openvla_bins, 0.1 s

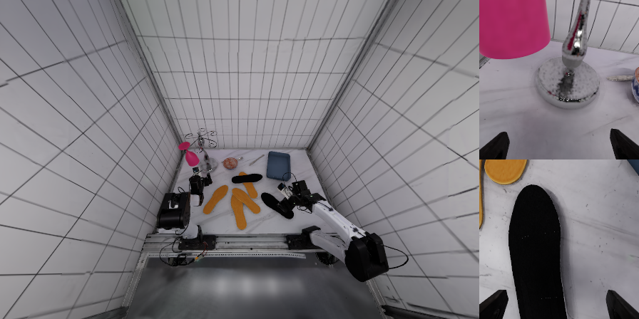R 277 261 846, -32 30 90, 75 -50 44, 94. L -264 115 947, -10 -45 89, 98 -18 1, 94. Camera 888, 0 -64 -76

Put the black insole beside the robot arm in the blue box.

126 131 128 127 127 125 255 128 128 128 128 128 128 255
